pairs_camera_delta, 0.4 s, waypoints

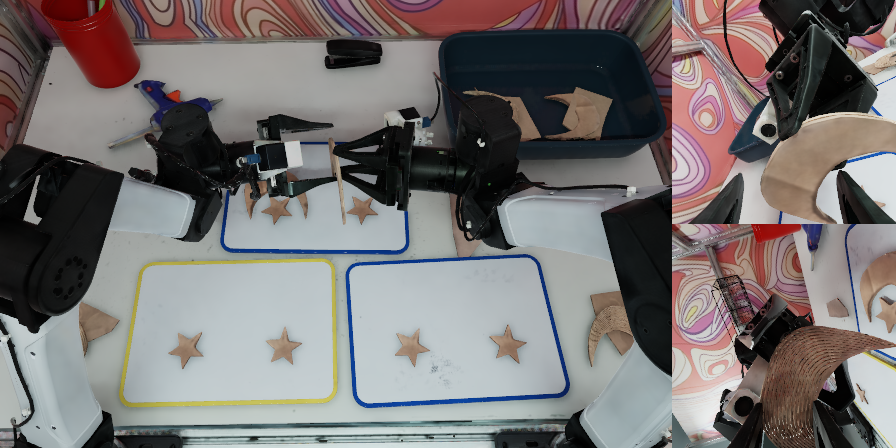R 11 -81 659, -98 -10 19, 7 68 73, 36. L -12 -98 691, 98 -15 8, 14 98 12, 67. Camera 718, -1 -45 -89

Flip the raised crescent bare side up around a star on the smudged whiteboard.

R: position x=+0 y=+0 z=+0 grip=-10 | L: position x=+0 y=-1 z=+0 rotation rx=+0.0 ry=-0.1 rz=+0.0 grip=-3
